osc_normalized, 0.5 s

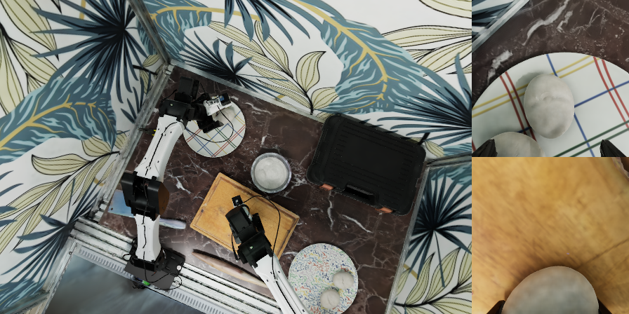R 247 64 39, 12 12 -99, 70 -71 0, 59. L 564 325 75, 40 -40 -82, -71 -70 -1, 82. Camera 331 141 909, 14 6 -99, 42 -91 0

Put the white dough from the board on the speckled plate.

[-0.005, -0.309, 0.202, -0.012, 0.010, -0.093, -0.05, 0.000, 0.000, 0.000, 0.000, 0.000, 0.000, -0.81]
